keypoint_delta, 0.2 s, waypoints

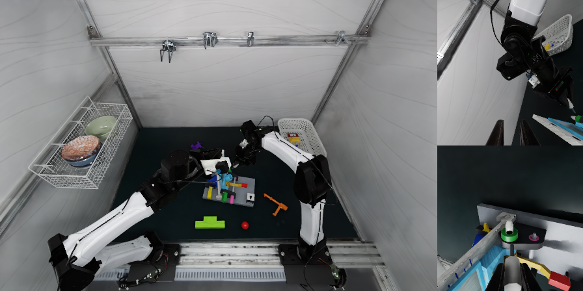R 83 725 492, -44 90 1, 89 43 -17, 14. L -8 507 393, 68 16 71, 29 83 -47, 18. Camera 862, -1 76 65, 100 1 0

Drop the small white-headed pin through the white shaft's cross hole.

R496501498514506505489494510 L500500500501503498499496502
